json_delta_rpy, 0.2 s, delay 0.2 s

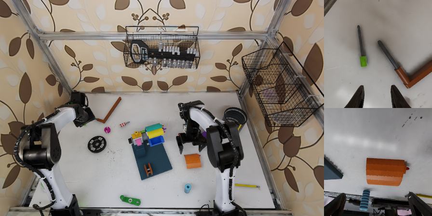R 288 -196 73, -36 1 -93, 15 -99 -6, 91. L 468 366 74, 41 19 -89, 56 -82 9, 36. Camera -112 -78 901, 63 3 -78, 2 -100 -2

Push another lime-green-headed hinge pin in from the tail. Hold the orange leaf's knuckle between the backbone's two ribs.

{"right": {"position": {"x": 0.3, "y": -0.4, "z": -1.3}, "rotation": {"roll": -0.2, "pitch": 0.0, "yaw": 0.0}, "grip": 1.00}, "left": {"position": {"x": 0.0, "y": 4.9, "z": -3.0}, "rotation": {"roll": 0.3, "pitch": 0.4, "yaw": 1.7}}}
